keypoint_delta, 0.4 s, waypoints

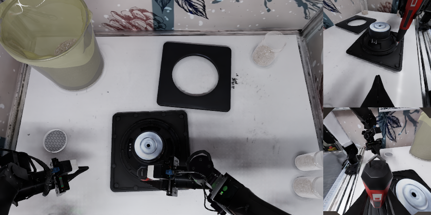R -54 693 23, -96 27 5, 7 7 100, 32. L -251 750 43, 80 51 31, 37 -1 -93, 0. Camera 848, -1 95 31, 100 1 0

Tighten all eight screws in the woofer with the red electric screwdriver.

R498484502498482531493476468 L500500500501499499501500499
